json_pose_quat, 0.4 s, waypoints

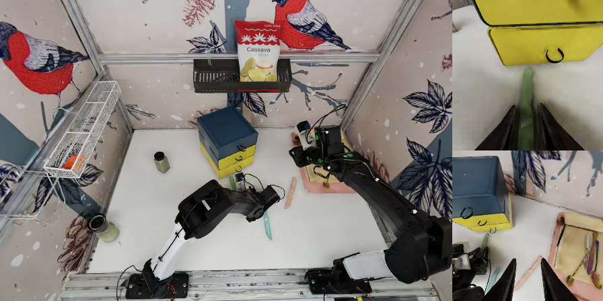R 394 -192 235, 71 26 -66, 34 -94 0, 39. L 356 19 13, 77 31 -55, 37 -93 0, 36. Camera -133 85 883, 64 -2 -77, -2 -100 1
{"right": {"position": [0.394, -0.192, 0.235], "rotation": [0.071, -0.896, -0.158, -0.409], "gripper": 0.039}, "left": {"position": [0.356, 0.019, 0.013], "rotation": [0.089, -0.866, -0.165, -0.464], "gripper": 0.036}}

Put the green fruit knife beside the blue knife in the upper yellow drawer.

{"right": {"position": [0.394, -0.192, 0.234], "rotation": [0.071, -0.897, -0.158, -0.408]}, "left": {"position": [0.356, 0.023, 0.004], "rotation": [0.090, -0.872, -0.158, -0.455], "gripper": 0.032}}
